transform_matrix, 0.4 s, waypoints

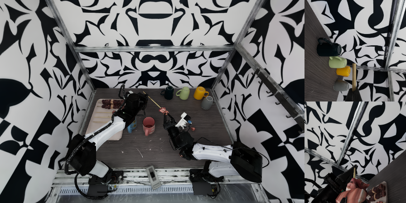R 277 -56 280, 94 30 18, 29 -39 -87, 17. L 421 59 279, 87 -43 -25, 18 -20 96, 3. Camera -128 41 909, 62 -2 -78, -2 -100 1
right matrix: 0.194 0.290 0.937 0.277 -0.870 -0.391 0.301 -0.056 0.454 -0.873 0.176 0.280; gripper: 0.017
left matrix: 0.460 0.183 0.869 0.421 0.883 -0.198 -0.426 0.059 0.094 0.963 -0.252 0.279; gripper: 0.003

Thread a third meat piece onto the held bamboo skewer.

right matrix: 0.195 0.289 0.937 0.277 -0.870 -0.390 0.301 -0.056 0.453 -0.874 0.176 0.281; gripper: 0.013
left matrix: 0.482 0.178 0.858 0.414 0.871 -0.203 -0.447 0.047 0.094 0.963 -0.252 0.280; gripper: 0.000
